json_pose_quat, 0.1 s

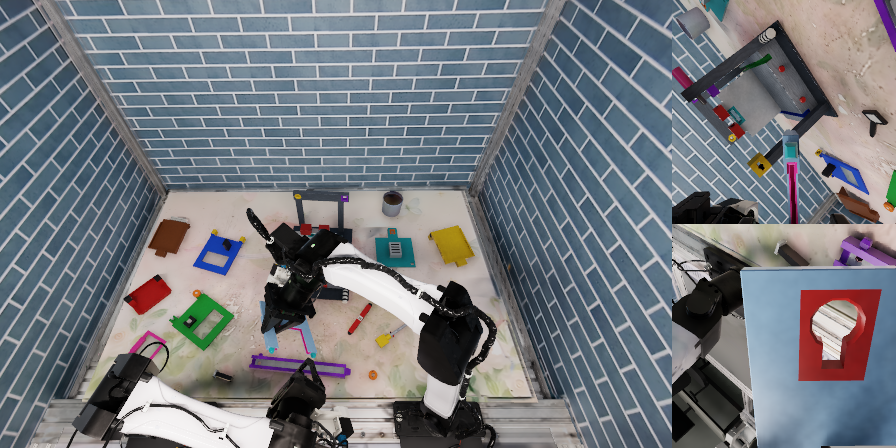R 138 61 210, -41 56 -72, 9 -76 -64, 23. L 58 -12 190, 85 -8 -53, -39 58 -72, 36. Camera -120 -86 875, 63 1 -78, 0 -100 -2
{"right": {"position": [0.138, 0.061, 0.210], "rotation": [0.325, -0.921, -0.114, 0.182], "gripper": 0.023}, "left": {"position": [0.058, -0.012, 0.190], "rotation": [0.415, -0.381, 0.786, -0.254], "gripper": 0.036}}

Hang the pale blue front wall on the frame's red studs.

{"right": {"position": [0.140, 0.064, 0.218], "rotation": [0.336, -0.918, -0.119, 0.175], "gripper": 0.000}}
